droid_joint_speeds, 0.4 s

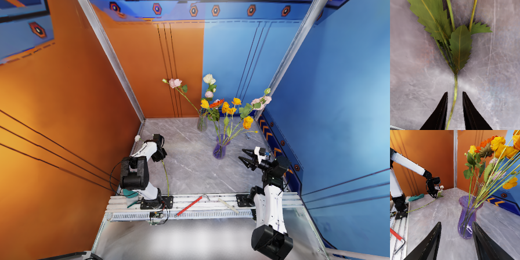R joints -27 30 19 8 -82 -1, 198 -219 252, 57 82 -1, 82 -57 1, 56. L joints 1 92 56 -49 -4 -32, 284 320 41, 10 7 -99, 54 -84 0, 26. Camera -133 59 878, 64 -1 -77, -2 -100 -1

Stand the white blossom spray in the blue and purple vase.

[0.00, 0.00, 0.00, 0.00, 0.00, 0.00, 0.41, 0.00, 0.06, -0.07, 0.13, 0.00, 0.01, 0.73]
